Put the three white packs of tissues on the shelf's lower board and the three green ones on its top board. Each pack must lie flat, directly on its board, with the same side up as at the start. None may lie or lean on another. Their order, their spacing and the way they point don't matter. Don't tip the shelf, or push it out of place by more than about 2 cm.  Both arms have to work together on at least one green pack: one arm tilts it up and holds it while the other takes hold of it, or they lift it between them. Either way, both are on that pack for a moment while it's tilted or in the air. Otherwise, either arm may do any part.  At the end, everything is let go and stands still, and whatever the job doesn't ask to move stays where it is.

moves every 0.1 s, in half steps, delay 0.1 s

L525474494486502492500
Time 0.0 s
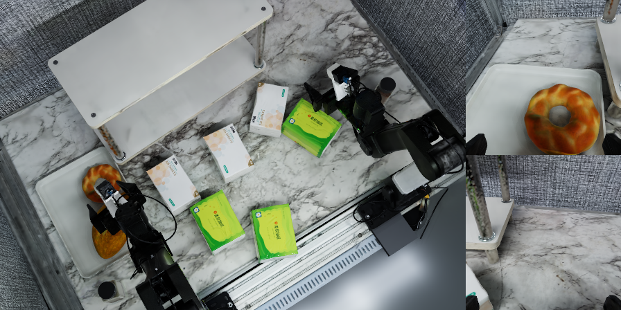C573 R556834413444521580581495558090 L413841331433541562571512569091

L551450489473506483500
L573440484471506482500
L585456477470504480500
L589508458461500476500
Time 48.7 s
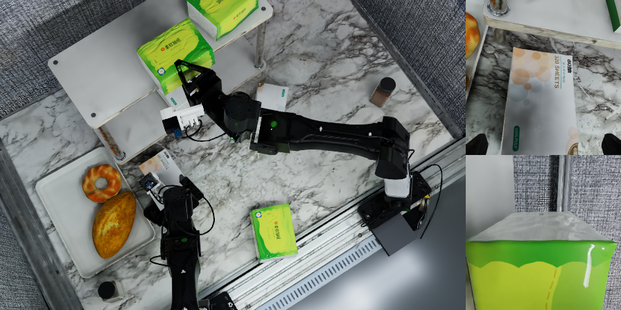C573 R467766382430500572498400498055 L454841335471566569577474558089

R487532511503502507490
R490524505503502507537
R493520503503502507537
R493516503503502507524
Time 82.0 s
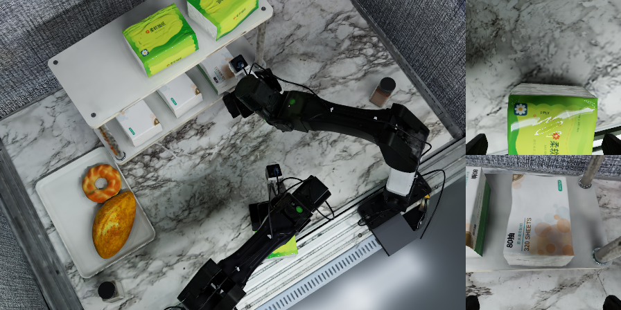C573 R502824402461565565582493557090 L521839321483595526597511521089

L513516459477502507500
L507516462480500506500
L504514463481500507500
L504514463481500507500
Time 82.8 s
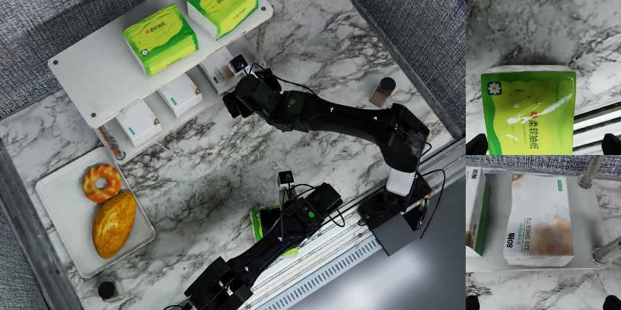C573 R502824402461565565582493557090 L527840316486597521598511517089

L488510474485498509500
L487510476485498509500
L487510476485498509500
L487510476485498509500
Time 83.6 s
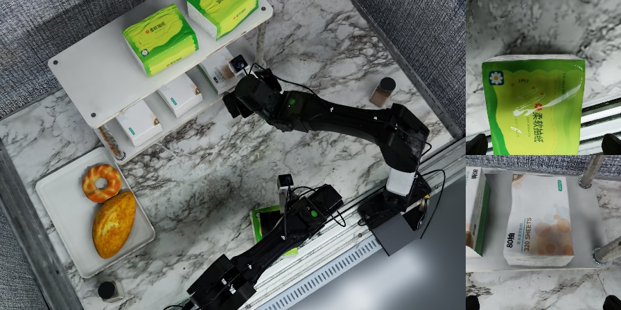C573 R502824402461565565582493557090 L526842313482597515598515516089

hold
hold
hold
hold
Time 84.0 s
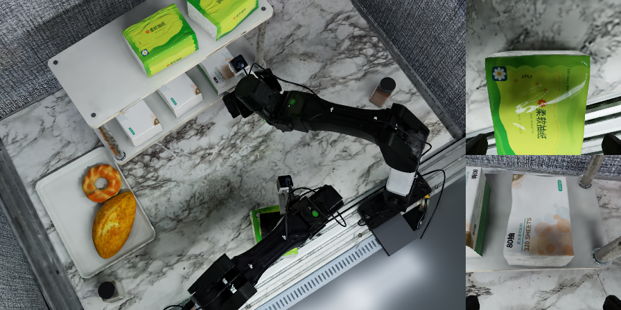C573 R502824402461565565582493557090 L526842313481597514597516516089

L498518503499500513500
L497538505496500526500
L491546504496500526500
L482544503498500522500
L468522502504498512500
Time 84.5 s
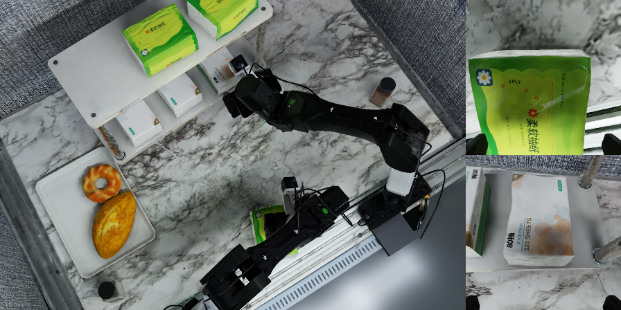C573 R502824402461565565582493557090 L527848313473596510596525515089

L458514500505500508500
L461526499504500500500
L472528504508500491500
L478518513513500475494
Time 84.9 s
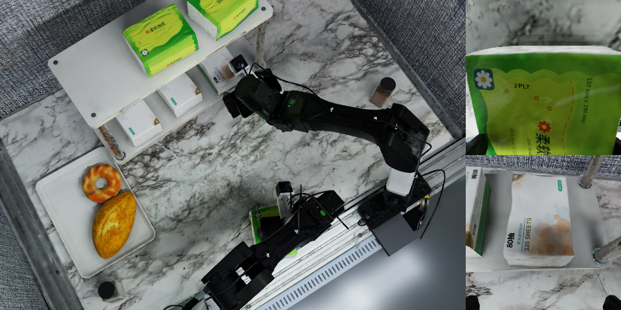C573 R502824402461565565582493557090 L523853311469595509594530515089

L481510512514500462494
L482500510513502452500
L484498507512502446500
L487498506511504444500
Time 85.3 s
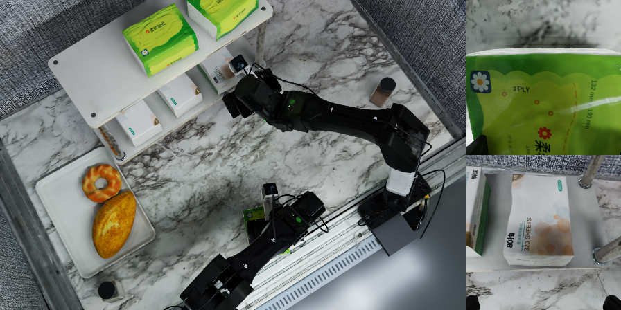C573 R502824402461565565582493557090 L517852311484598515597513519085

L486498503509506442500
L486500503509508442500
L486502501509510442500
L485504498510510445500
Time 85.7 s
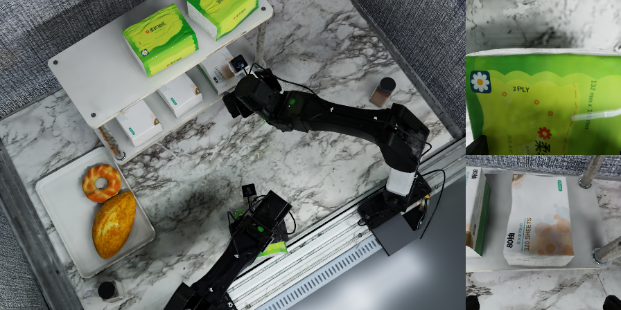C573 R502824402461565565582493557090 L512850311511597520597485521085

L484506495510512445500
L484508492512512446500
L482510491512512446500
L478508489511514460500
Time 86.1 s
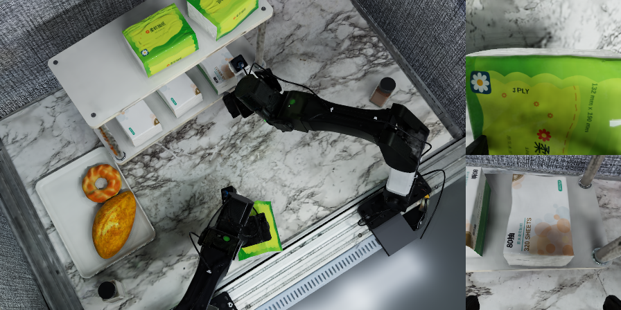C573 R502824402461565565582493557090 L507850311537589525588457521085

L478506486508514472500
L470496484504514493506
L459488482504512509506
L455478482500510526500
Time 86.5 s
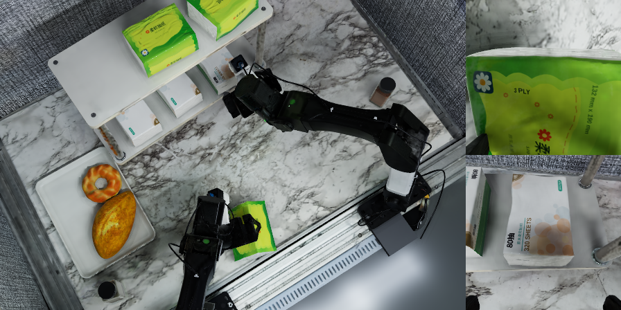C573 R502824402461565565582493557090 L503850310550583526581445519088

L454468486500510538500
L467468492497508547500
L480470495496506552500
L490488496495504553500
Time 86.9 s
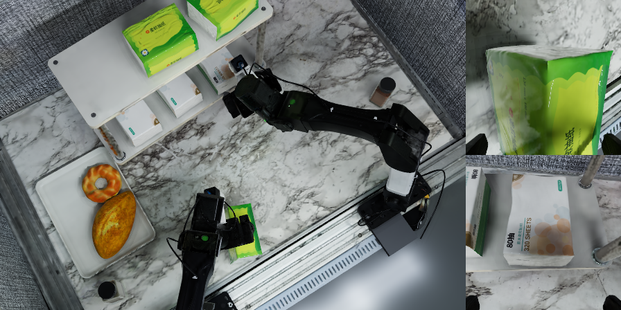C573 R502824402461565565582493557090 L498844308536591522590460517090

L488506500495498553500
L481520500495492553500
L478520505498492550500
L477516511502490539500
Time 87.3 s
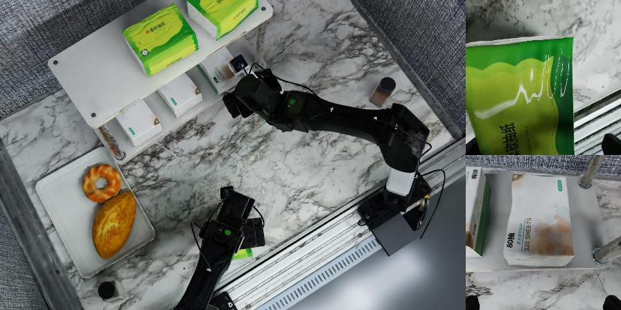C573 R502824402461565565582493557090 L500845307513598515598485513090

L477510514506492529500
L482502515508492517460
L487498513508496510460
L492494514509496505467
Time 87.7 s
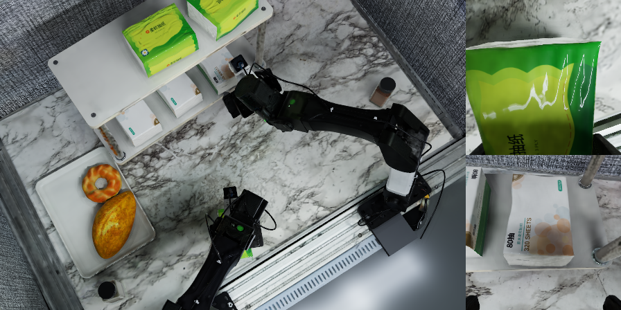C573 R502824402461565565582493557090 L498847307499599514599498516064

L494496513507498504482
L495496511507498504484
L495496511507500504484
L495496511507500504484
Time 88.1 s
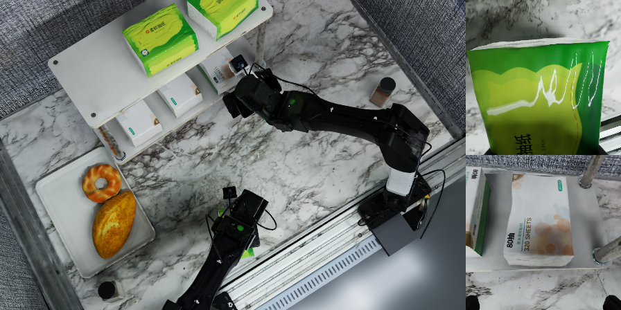C573 R502824402461565565582493557090 L498847307499599514599499517055

L495496511508500502490
L496496510
L496496507
L499498506
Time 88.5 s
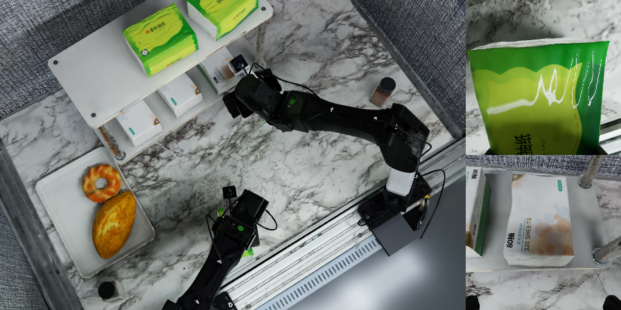C573 R502824402461565565582493557090 L497847307497599515599500517055

L500484504
L502470501
L503438499
L505410499
